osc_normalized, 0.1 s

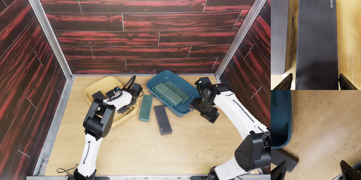R 296 -278 166, 13 -13 -98, -70 -71 1, 92. L 448 155 36, 40 35 -85, 62 -79 -4, 77. Camera -123 70 896, 63 0 -78, -1 -100 0

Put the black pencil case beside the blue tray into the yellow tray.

[0.001, -0.035, -0.001, -0.008, -0.013, 0.009, -0.94, -0.006, -0.008, 0.092, 0.005, -0.004, -0.034, -0.63]
